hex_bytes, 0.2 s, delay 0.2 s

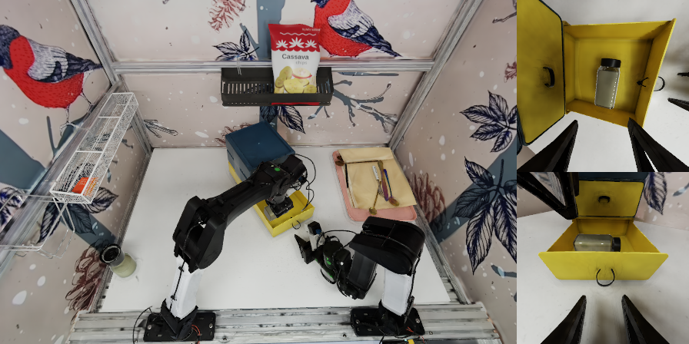R 163 843 409, -46 34 82, 87 -1 49, 49. L 61 753 487, 2 95 32, 56 26 -79, 65. Camera 883, 0 77 64, 100 -1 0

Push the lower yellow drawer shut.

8008008008008008007C171478A7478069A6740195
